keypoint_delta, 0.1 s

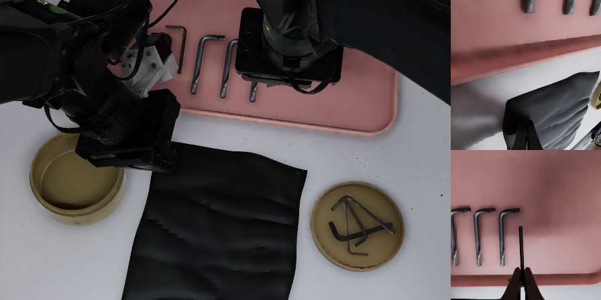R 82 639 412, 4 95 30, 99 -1 -13, 3. L -44 683 317, 50 86 -10, 85 -51 -15, 0. Camera 701, 2 90 44, 100 -3 0

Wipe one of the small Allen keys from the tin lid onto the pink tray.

R503507502505501498496501499 L500503500497502500496502500
